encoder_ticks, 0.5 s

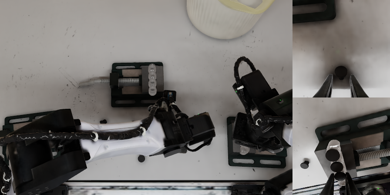R joints 25 65 38 -63 0 41, 139 -239 67, 0 0 -100, -28 -96 0, 17. L joints -71 115 73 -42 -13 -66, 157 -41 15, 25 -2 -97, -9 -100 0, 27. Camera -34 3 878, 33 1 -94, 0 -100 -1
2333,2792,2482,1327,2050,2517,17,1240,3352,2880,1565,1900,1302,27

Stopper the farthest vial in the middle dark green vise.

2332,2796,2482,1326,2048,2517,28,1239,3352,2880,1563,1900,1302,0
